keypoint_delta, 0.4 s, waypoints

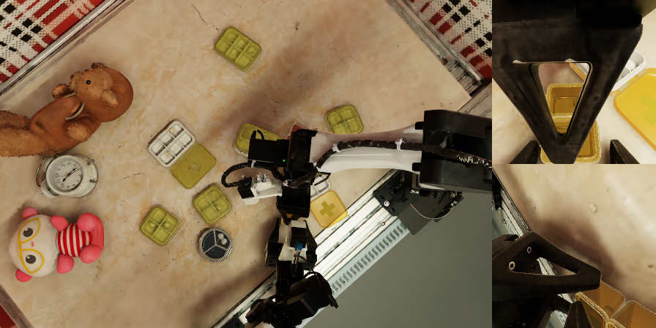R 93 827 -52, -5 67 -74, 15 74 66, 0. L 99 845 -64, 8 51 85, 99 1 -10, 54. Camera 862, 0 100 9, 100 0 0

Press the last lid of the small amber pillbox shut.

R518474505506512509506510511 L487494478502501499493500499
